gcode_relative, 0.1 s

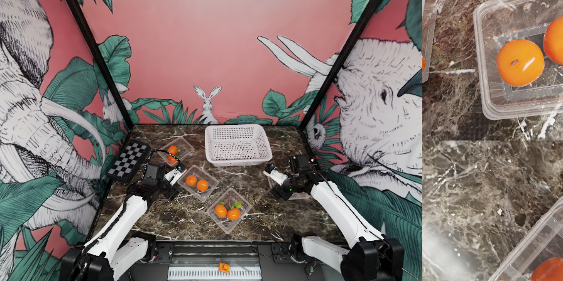R 231 -240 126, 29 26 -92, 71 -70 3, 80. L 265 217 124, 57 -28 -77, -67 -70 -25, 80. Camera -122 61 882, 64 -1 -77, 0 -100 1

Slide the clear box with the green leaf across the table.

T1 G91 G1 X0.7 Y4.5 Z-0.8 A-0.3 B0.2 C3.9 S79.6
T2 G91 G1 X-5.6 Y-5.1 Z0.8 A0.6 B0.9 C-2.1 S79.9
